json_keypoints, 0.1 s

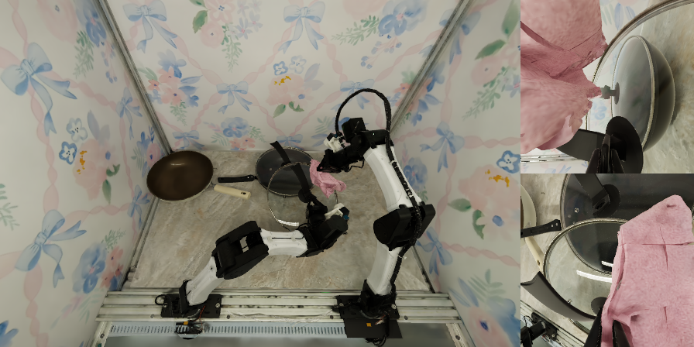R 421 -159 254, 25 49 -84, 11 -87 -48, 8. L 333 -127 176, 99 5 -13, -12 -9 -99, 6. Camera -118 78 882, 63 -1 -77, 1 -100 1
{"right": {"points": [391.6, -217.9, 354.7, 419.4, -146.9, 260.9, 422.6, -171.8, 247.4]}, "left": {"points": [214.3, -133.1, 190.8, 331.6, -128.1, 162.5, 334.8, -125.6, 188.7]}}

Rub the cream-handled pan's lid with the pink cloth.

{"right": {"points": [391.0, -216.9, 348.8, 420.0, -148.9, 253.7, 422.1, -166.3, 244.0]}, "left": {"points": [214.3, -133.1, 190.9, 332.0, -127.8, 165.8, 334.4, -125.9, 185.5]}}
